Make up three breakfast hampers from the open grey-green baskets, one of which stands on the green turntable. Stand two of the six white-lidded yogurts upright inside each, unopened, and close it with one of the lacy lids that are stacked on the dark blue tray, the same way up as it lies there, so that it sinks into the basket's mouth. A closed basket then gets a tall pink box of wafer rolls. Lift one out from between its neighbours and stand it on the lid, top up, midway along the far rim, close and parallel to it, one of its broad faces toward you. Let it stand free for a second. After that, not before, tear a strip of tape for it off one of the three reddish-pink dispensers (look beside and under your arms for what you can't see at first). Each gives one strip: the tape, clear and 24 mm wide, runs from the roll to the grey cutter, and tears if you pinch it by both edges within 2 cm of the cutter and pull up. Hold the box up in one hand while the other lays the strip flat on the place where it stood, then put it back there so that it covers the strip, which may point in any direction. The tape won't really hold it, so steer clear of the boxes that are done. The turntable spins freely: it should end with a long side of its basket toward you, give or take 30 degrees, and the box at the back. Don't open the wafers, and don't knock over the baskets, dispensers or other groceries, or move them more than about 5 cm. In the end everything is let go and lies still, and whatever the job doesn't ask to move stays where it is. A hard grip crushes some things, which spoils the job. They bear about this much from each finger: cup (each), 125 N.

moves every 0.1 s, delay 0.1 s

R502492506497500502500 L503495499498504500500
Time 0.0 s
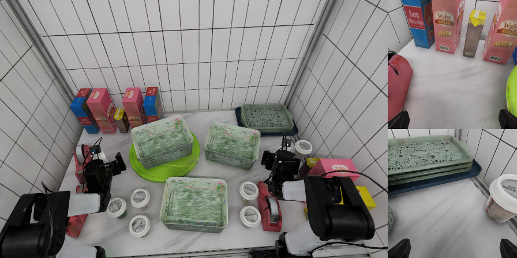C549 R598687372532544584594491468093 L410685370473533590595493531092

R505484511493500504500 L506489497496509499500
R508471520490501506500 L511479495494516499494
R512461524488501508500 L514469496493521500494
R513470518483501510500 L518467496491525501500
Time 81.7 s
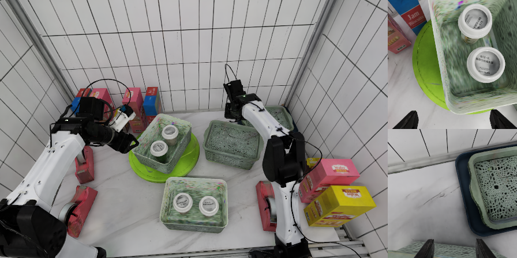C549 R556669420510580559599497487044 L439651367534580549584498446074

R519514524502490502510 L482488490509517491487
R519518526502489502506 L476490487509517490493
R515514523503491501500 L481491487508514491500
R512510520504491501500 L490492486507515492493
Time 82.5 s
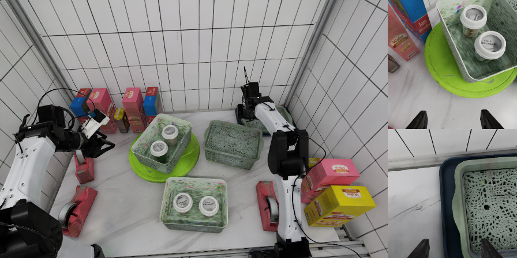C549 R569680429502582558600498499054 L423649363550569552573500432055

R504502513504495501500 L500495494502509493500
R502500513504495501500 L499494496502507493500
R501500512504496501500 L499493496502507494500
R500500512504496502500 L499493496501506493500
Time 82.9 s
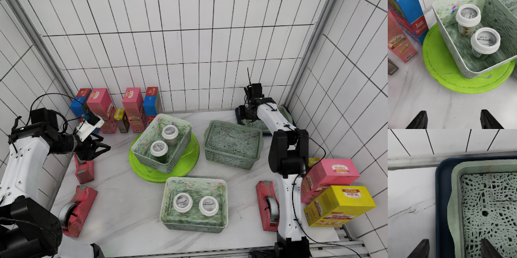C549 R572683432500582557600499503054 L420649361554567551569499428055

R501501511504496502500 L499494496501506493500
R501499510504497501500 L501495497501505493500
R499497508504498501500 L503495498500504494500
R498495508504498501500 L505494499500503495500
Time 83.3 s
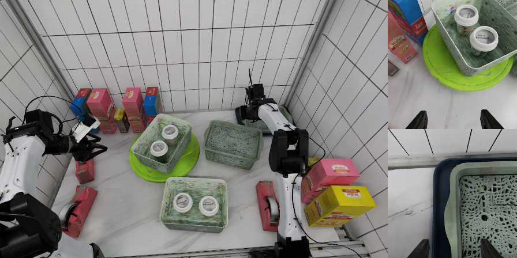C549 R573684433498582557600499505054 L418649360557565550567500425055

R497495508504498501500 L506494499500503495500
R497495507504498501500 L505495499500502495500
R497495507504499501500 L505495499499502494500
R497497506503499501500 L504496500499501495500
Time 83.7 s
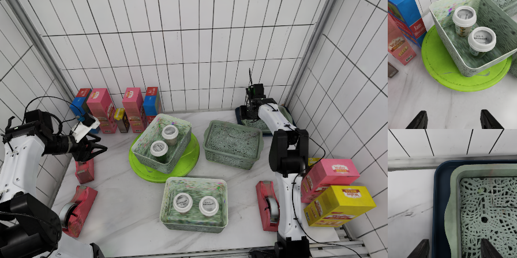C549 R573684434497581559600499506054 L419648360558564550565499424055

R498498504 L503497500499501497500
R498499502 L502499499
hold
hold
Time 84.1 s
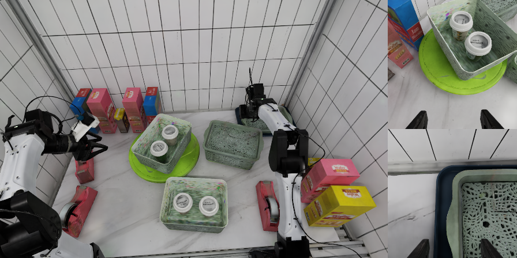C549 R573683435496580560600500506054 L420647360561563549565496424055

hold
hold
R500505504
R501511510
R501518512
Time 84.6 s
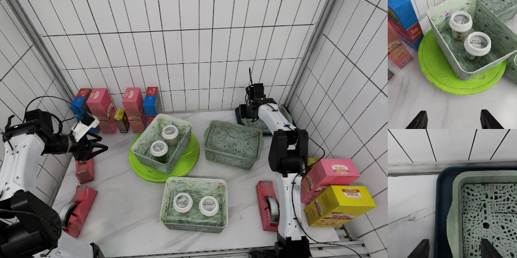C549 R572683436496579561600500506054 L420647360561563548565496424055

R502523511
R502521506
R502516504
R502510503
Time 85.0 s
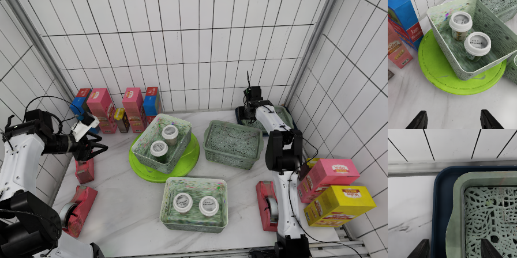C549 R572691439496580560600500506054 L420647360561562548565496424055

R502508503
R502509501
R503513499
R503516497
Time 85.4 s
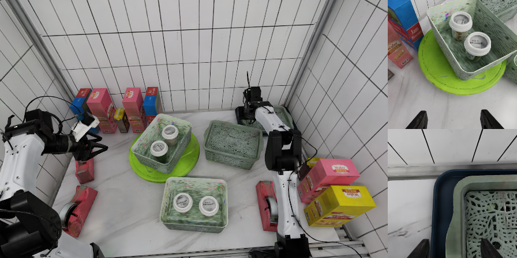C549 R572691440496579561600500507054 L420647360561562548565496424055

R502520496
R502522495497499500500
R503520495497499500500
R503516495497500500500
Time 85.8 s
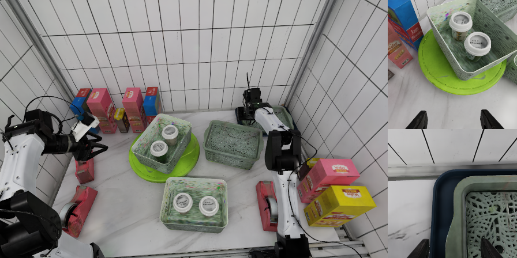C549 R572693441496578562600500507054 L420647360561562548565496424055

R503512495
R503511495
R502511495
R502512495497500500500
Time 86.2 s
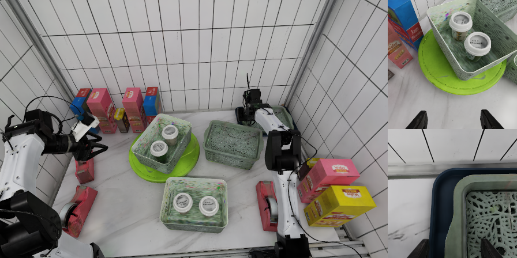C549 R572694441495578562600500507054 L420647360561562549565496424055

R502510495
R502507497
R501504498
hold
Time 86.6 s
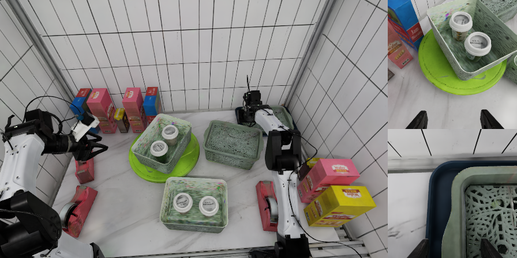C549 R573696440496579561600500507054 L420647360561562549565496424055

hold
hold
hold
R500502500500500500488
R500504500500500500488
